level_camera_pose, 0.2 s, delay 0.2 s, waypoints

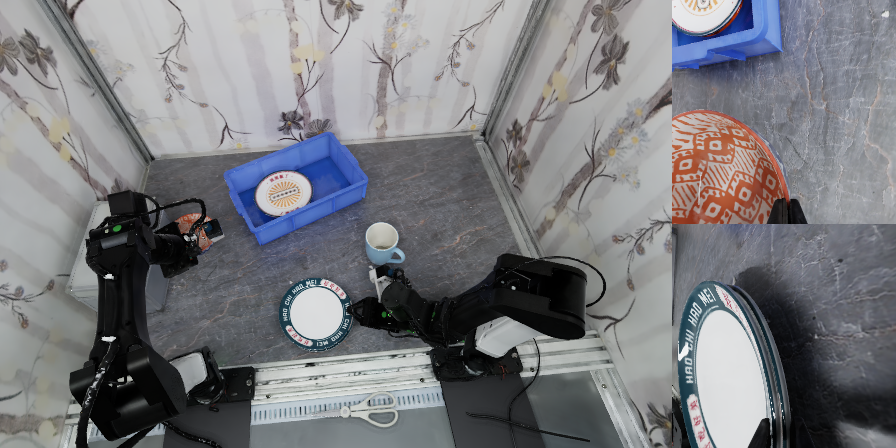R 23 885 334, -76 57 33, 63 77 12, 12. L -330 721 414, 23 87 44, 40 33 -86, 3. Camera 913, -2 83 56, 100 2 0
R506721334424557533563577512012 L417680353523587544540533414003

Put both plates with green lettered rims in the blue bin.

R505722334426559532564576511000 L417680353524587544539533414000
